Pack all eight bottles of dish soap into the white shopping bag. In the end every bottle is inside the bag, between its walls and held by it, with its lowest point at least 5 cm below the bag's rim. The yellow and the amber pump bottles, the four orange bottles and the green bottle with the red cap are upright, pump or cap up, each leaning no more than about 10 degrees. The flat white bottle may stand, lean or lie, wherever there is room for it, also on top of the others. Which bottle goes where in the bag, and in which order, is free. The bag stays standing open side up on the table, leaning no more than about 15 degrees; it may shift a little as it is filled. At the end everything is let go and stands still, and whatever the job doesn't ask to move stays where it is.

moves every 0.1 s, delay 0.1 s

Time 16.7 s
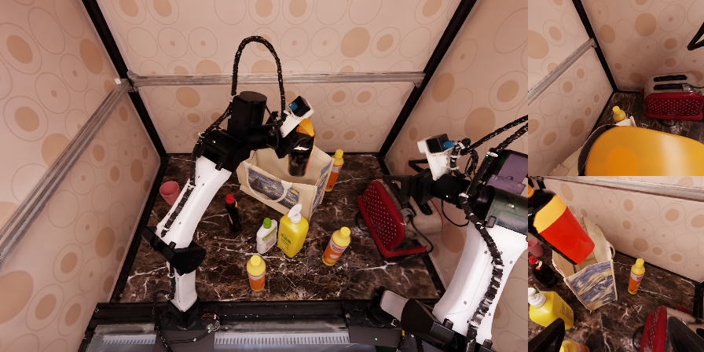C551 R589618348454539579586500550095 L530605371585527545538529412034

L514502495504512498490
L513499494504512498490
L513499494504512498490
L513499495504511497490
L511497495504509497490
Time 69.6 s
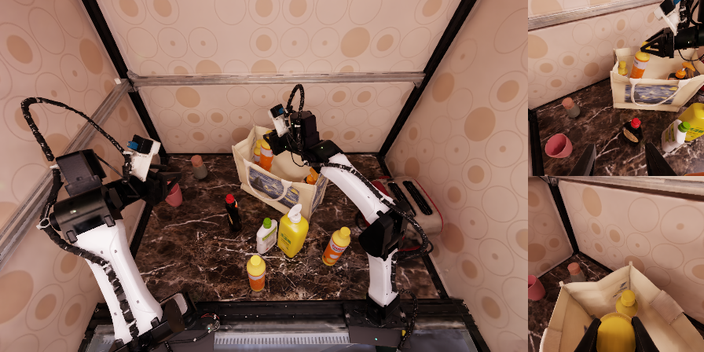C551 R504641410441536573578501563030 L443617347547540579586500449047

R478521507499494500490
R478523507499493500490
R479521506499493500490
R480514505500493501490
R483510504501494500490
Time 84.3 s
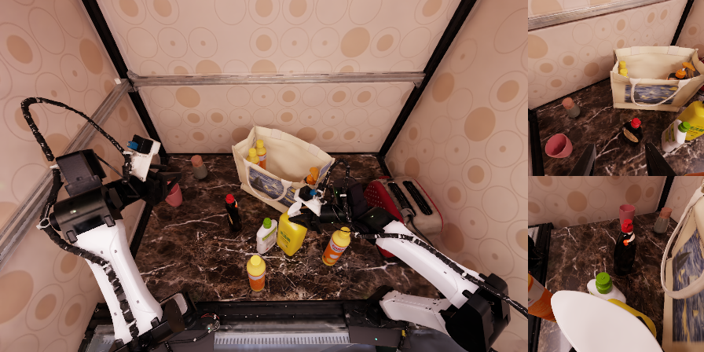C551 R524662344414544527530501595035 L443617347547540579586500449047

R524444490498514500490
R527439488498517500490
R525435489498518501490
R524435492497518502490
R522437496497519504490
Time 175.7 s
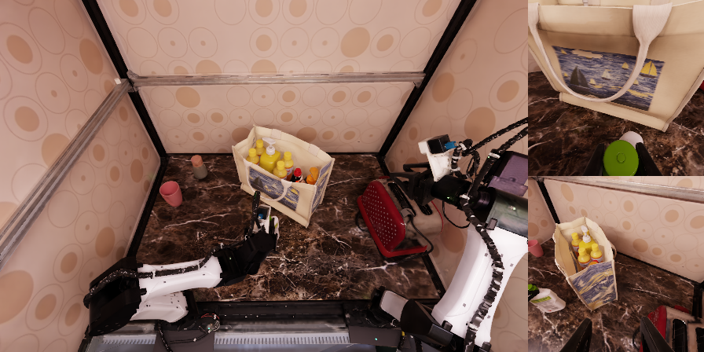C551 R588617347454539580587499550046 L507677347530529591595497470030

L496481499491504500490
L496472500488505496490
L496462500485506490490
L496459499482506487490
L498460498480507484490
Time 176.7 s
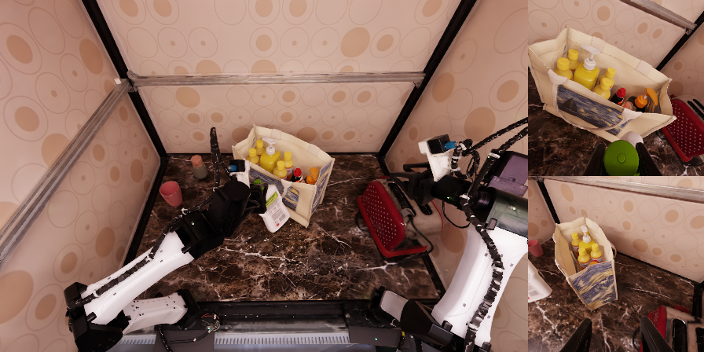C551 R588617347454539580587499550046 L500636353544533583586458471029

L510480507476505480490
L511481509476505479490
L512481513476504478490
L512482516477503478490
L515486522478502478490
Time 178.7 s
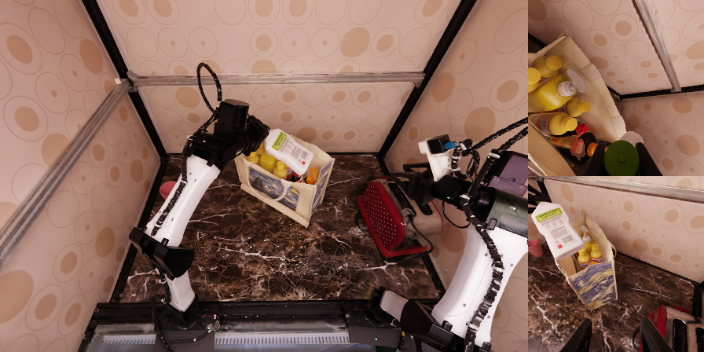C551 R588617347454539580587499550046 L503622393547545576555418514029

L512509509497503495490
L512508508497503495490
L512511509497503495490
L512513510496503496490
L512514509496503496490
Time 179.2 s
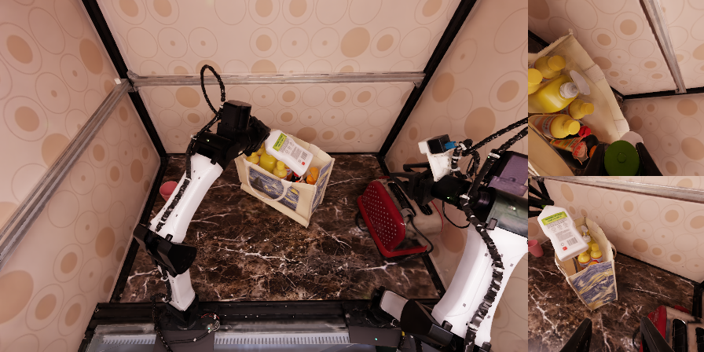C551 R588617347454539580587499550046 L504624394547545576556418514029

L511513508496503496490
L510510507497503495490
L510508506497503495490
L510507505497503495490
L510508505497503495490
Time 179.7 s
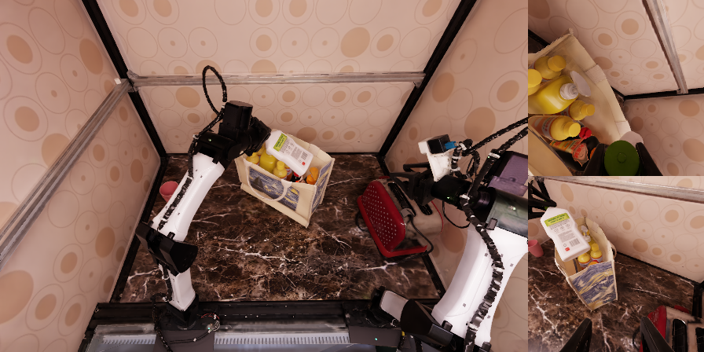C551 R588617347454539580587499550046 L504625395547546576556418515030

L509509505497503496490
L509508504497503496490
L508508502497503496490
L506506500497502497490
L504503498498501498490
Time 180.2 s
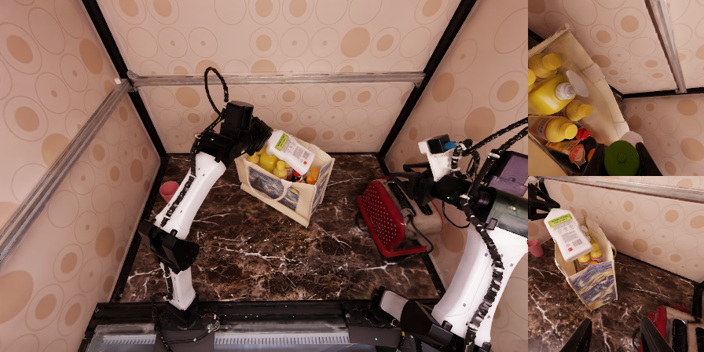C551 R588617347454539580587499550046 L506626397550545574554417515030

L501502498
L500502499
hold
hold
L499498499
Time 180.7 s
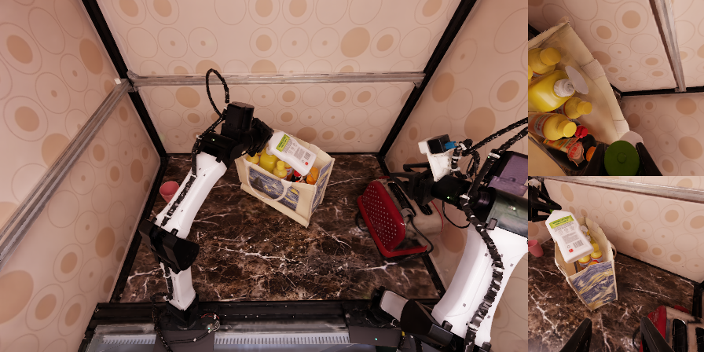C551 R588617347454539580587499550046 L507627397550546573553416516029

hold
L501505503500500502490
L502511508
L504523516498500505490
L506535522497499506490
L507543526495500507490
L505540525496500506490
L501529520498499505490
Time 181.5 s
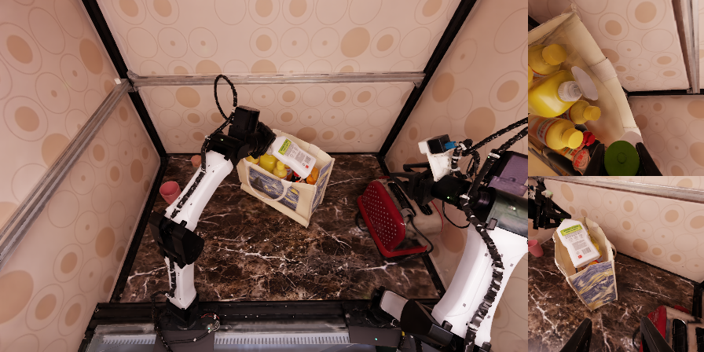C551 R588617347454539580587499550046 L510639404548552570556420521029

L501522515499500503490
L503518510498501503490
L504519508498502502490
L504518507498502502490
L504512505499503502490
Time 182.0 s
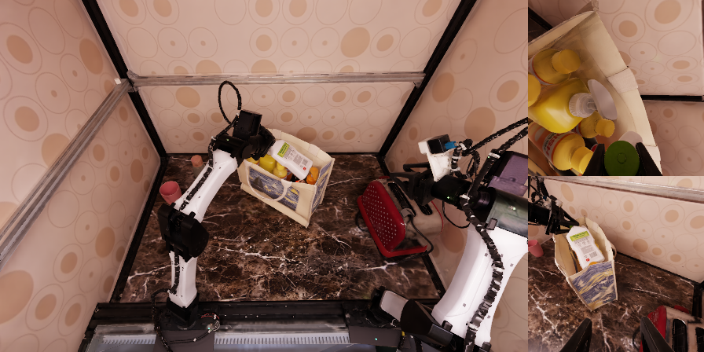C551 R588617347454539580587499550046 L509647408546555569557422524029

L504510504499503501490
L503510504499502501490
L502511505498502502490
L501512505498502502490
L500511505498502502490
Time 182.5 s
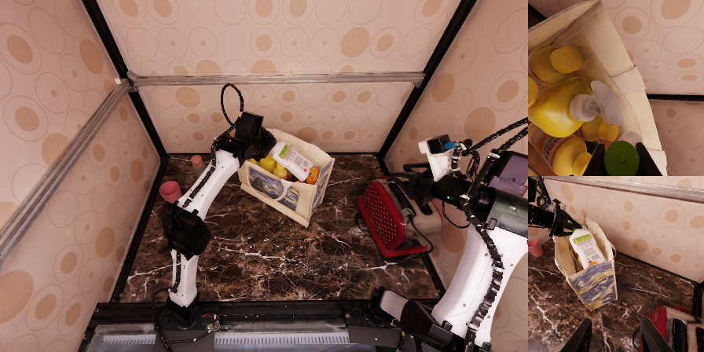C551 R588617347454539580587499550046 L511650410547557568558422525029

L499506503
L501502501
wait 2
L501503500
L501506500
L501506500
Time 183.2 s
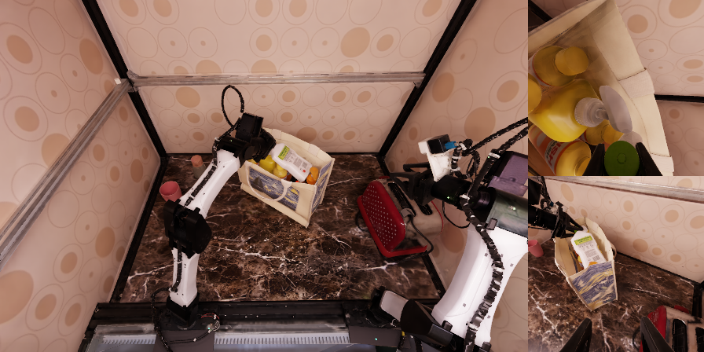C551 R588617347454539580587499550046 L510651410546557568558423526029

L501510500
L500512499
L500512498
L500509496
L498508495498500503490
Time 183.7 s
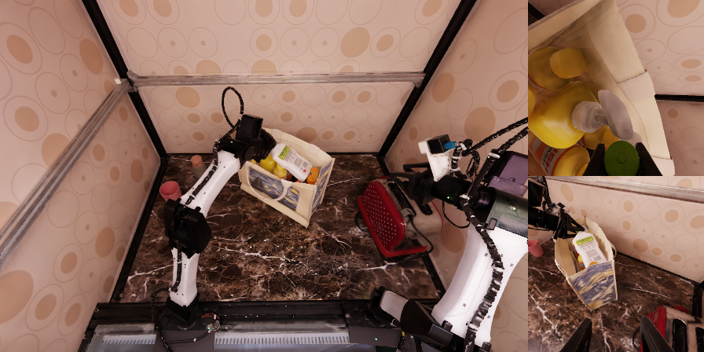C551 R588617347454539580587499550046 L511653412548555568557421524029

L497507495498500503490
L497508495498500503490
L497508495498500503490
L496507495498500503490
L495506495498499503490
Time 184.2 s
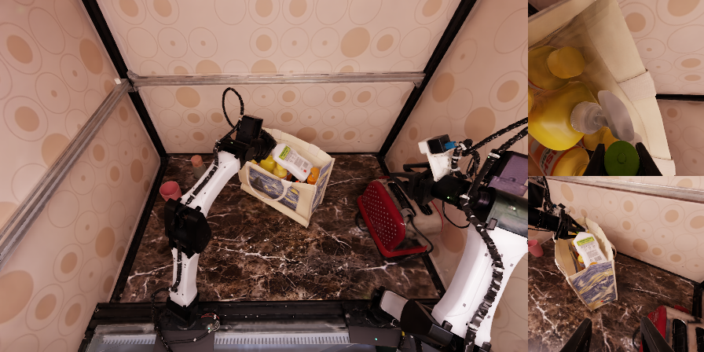C551 R588617347454539580587499550046 L511653412549555568556421524029

L495505495498499503490
L496505496498499503490
L496505496498500503490
L496505496498500503490
L497505497498500503490
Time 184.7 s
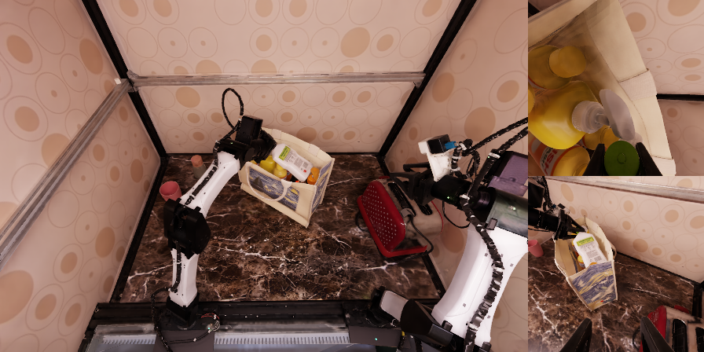C551 R588617347454539580587499550046 L511653411549555568556421524029

L497505497498500502490
L498505498
L498505498
L499504499
L499504499
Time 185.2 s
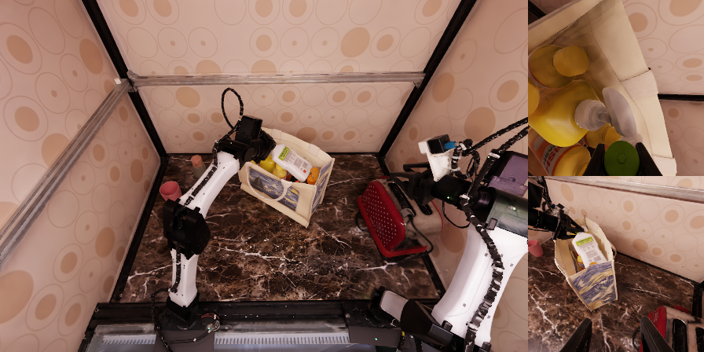C551 R588617347454539580587499550046 L510653411548556568557422525029

L500504499
L500504499
L500504499
L500504500
L500503500
L500503500
L500503500
L500503500499500501525
L500503500499500501525
L500503500500500501520
L502497503
L502496504502499498500
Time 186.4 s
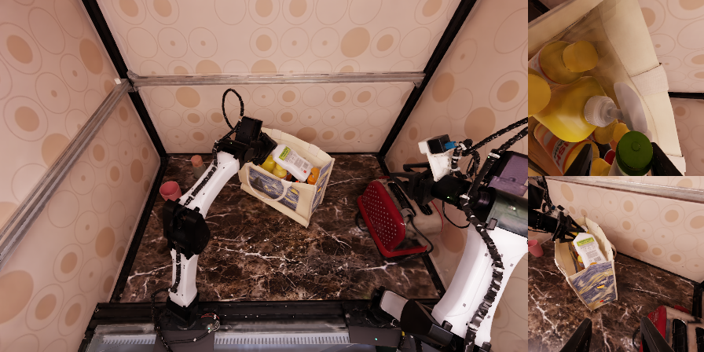C551 R588617347454539580587499550046 L510655409547559566560424526052

L502496504502499498500
L497490501
L493484497
L488478491501500499500
L485472486501500500500
L479466481502501501500
L475462478503502502500
L470460472504504504500
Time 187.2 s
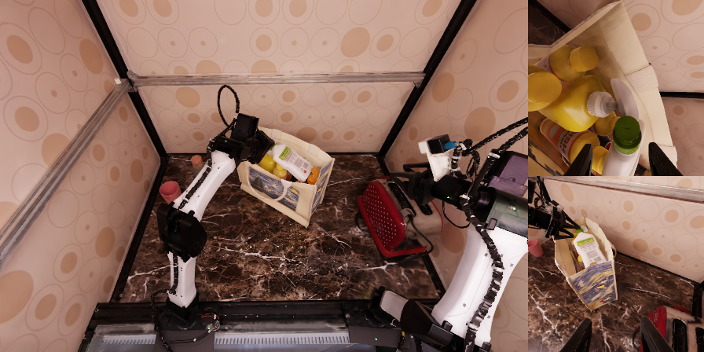C551 R588617347454539580587499550046 L505648405546559567561425525052

L467459468505506506500
L466464466506508507500
L468470466507509508500
L471477468506510509500
L472486468506511510500
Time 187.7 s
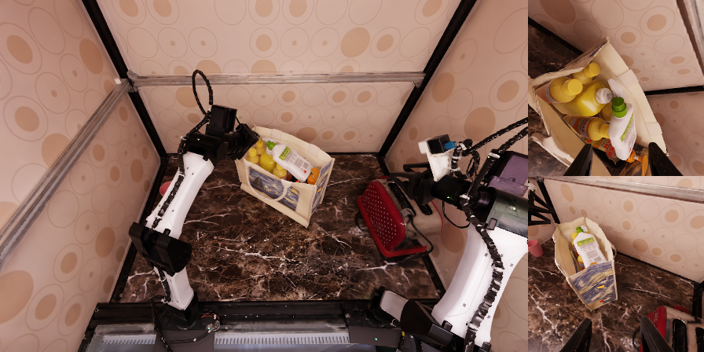C551 R588617347454539580587499550046 L490632394544555571568428514052

L473492470506512512500
L476496472505512511500
L476493472507513511500
L475492470508514512500
L479495473507512511500
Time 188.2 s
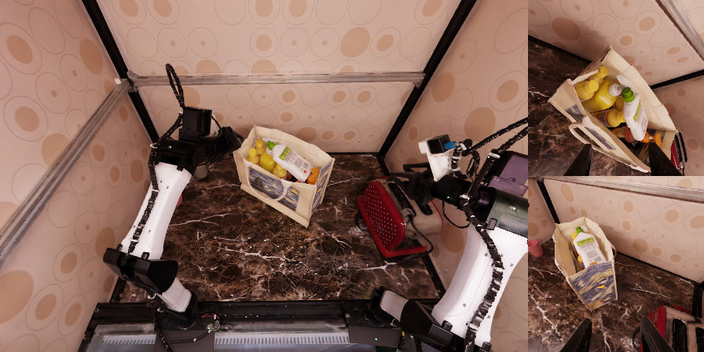C551 R588617347454539580587499550046 L479627385544554572577436501052

L479494472508513511500
L478495471509514512500
L482499476507512510500
L481497474508513511500
L481496471510515512500
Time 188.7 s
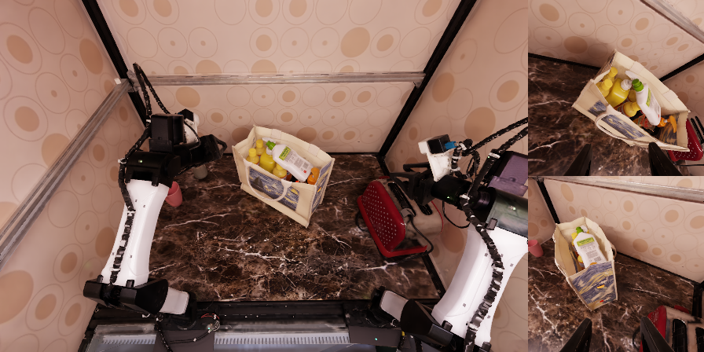C551 R588617347454539580587499550046 L467622374544550574585450484052

L484499476507513510500
L484498473508513511500
L484498471510515512500
L488501477507513509500
L487499474508513510500
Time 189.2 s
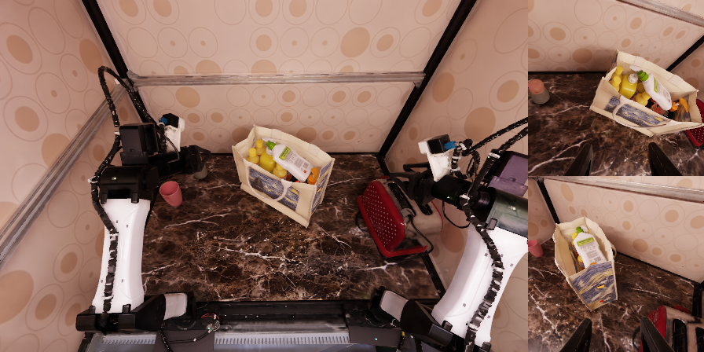C551 R588617347454539580587499550046 L455620364542547577590468471052

L488498473509514511500
L490501478507512509500
L492501478507512508500
L495502479507513508500
L493502481506511507500
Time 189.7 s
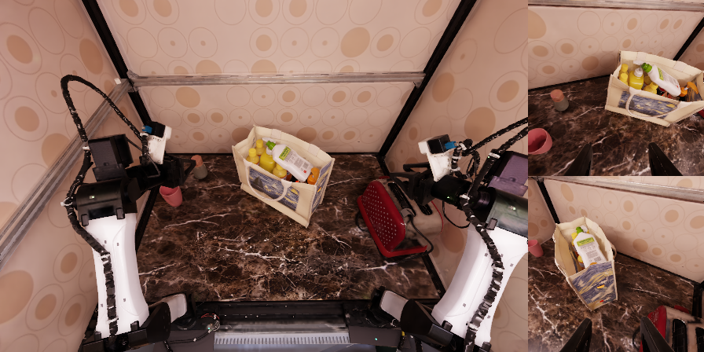C551 R588617347454539580587499550046 L448617356542544579591485460052

L498502485504510505500
L502502487504510503500
L502501488503509502500
L501501489503508502500
L501500489503507501500
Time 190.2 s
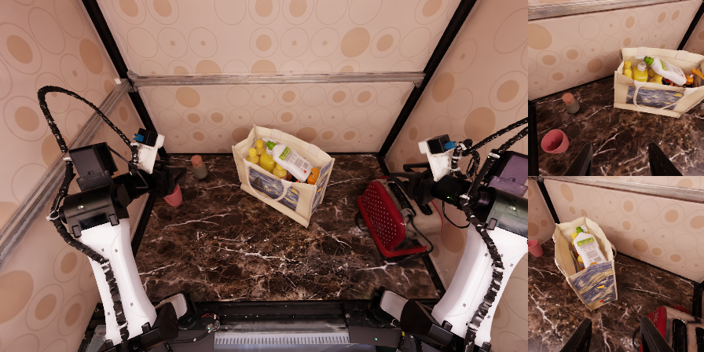C551 R588617347454539580587499550046 L444617351542543580590495456052

L503500491503507500500
L502499491503507500500
L503499491503507500500
L503500492502506499500
L505499494501506498500
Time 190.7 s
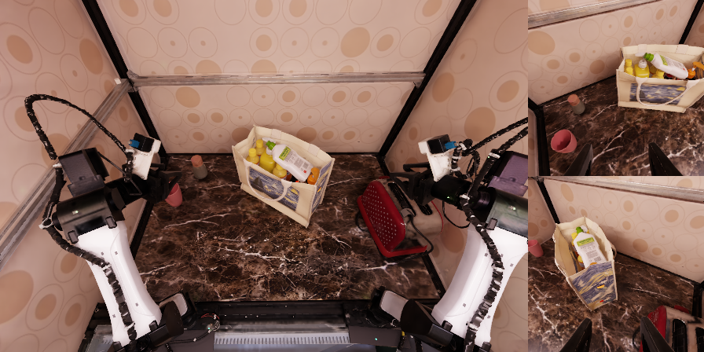C551 R588617347454539580587499550046 L442617348542542581588502453052

L507499496501505497500
L507499497500504496500
L506498498500504496500
L506499499500504496500
L504500499500503497500
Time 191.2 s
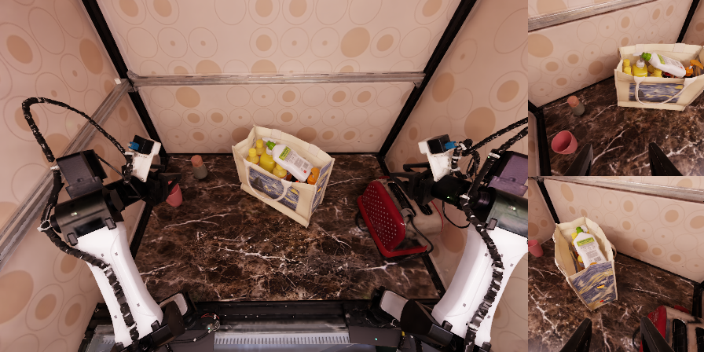C551 R588617347454539580587499550046 L443617347544541580587503451052

L502500501499502497500
hold
L500501501
L499500501
hold
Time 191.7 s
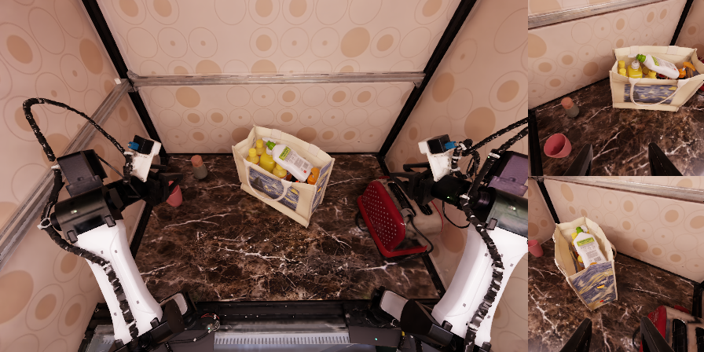C551 R588617347454539580587499550046 L444617347547540578586500449052

hold
hold
hold
hold
hold
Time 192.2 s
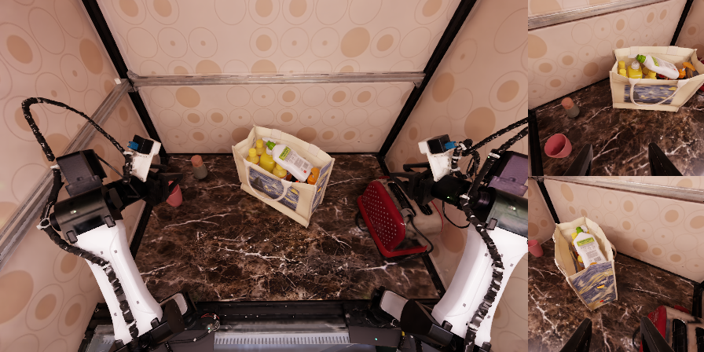C551 R588617347454539580587499550046 L444617347547540579586500449052

hold
hold
hold
hold
hold
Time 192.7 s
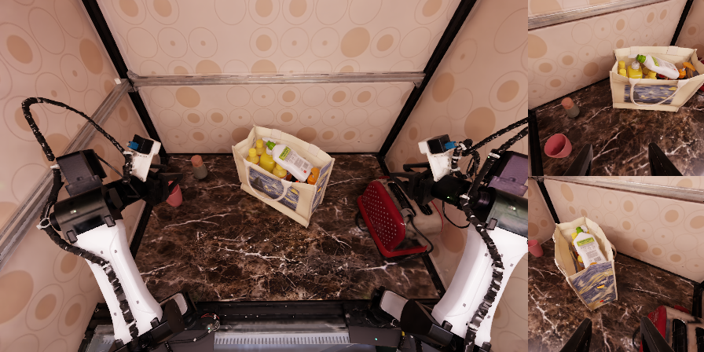C551 R588617347454539580587499550046 L444617347547540579586500449052

hold
hold
hold
hold
hold
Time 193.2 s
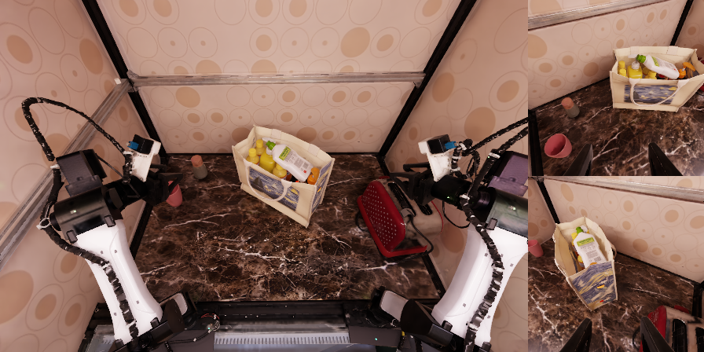C551 R588617347454539580587499550046 L444617347547540579586500449052

done
